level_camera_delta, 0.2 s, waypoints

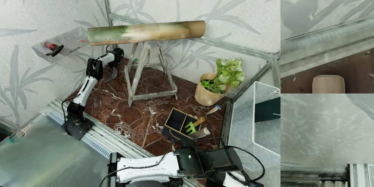R 329 550 20, 75 58 -30, -46 14 -88, 46. L -287 767 977, -47 71 52, 75 1 67, 49. Camera 782, 0 78 62, 100 0 0

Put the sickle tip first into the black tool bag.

R500500500500500500501 L501498501500501499499
